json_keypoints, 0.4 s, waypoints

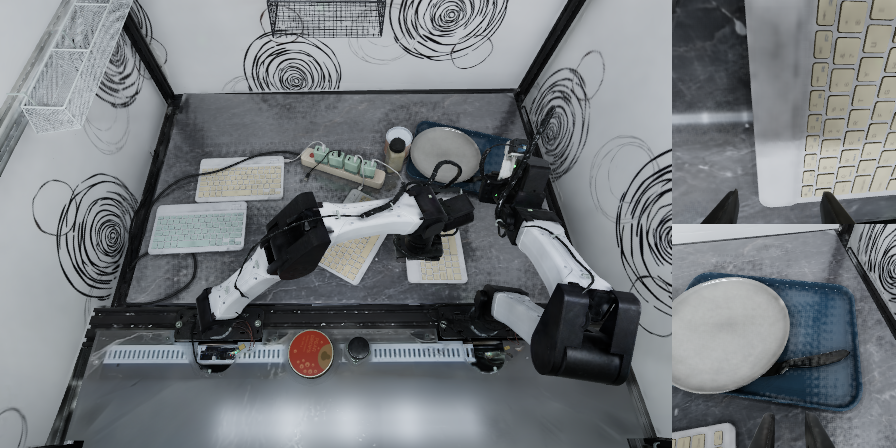R 320 -357 133, 81 -14 -57, -17 -98 -1, 21. L 149 -158 50, 0 -11 -99, 0 -99 11, 48. Camera -168 28 854, 45 0 -89, -1 -100 -1
{"right": {"points": [222.7, -340.6, 201.8, 323.1, -336.9, 133.0, 315.9, -377.3, 132.7]}, "left": {"points": [149.3, -145.1, 169.5, 149.0, -192.0, 53.9, 149.3, -124.4, 46.5]}}

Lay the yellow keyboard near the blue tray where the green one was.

{"right": {"points": [222.6, -340.6, 201.7, 323.0, -337.0, 133.0, 316.0, -377.2, 132.7]}, "left": {"points": [153.0, -145.9, 144.3, 152.3, -195.5, 29.7, 153.2, -127.1, 20.9]}}
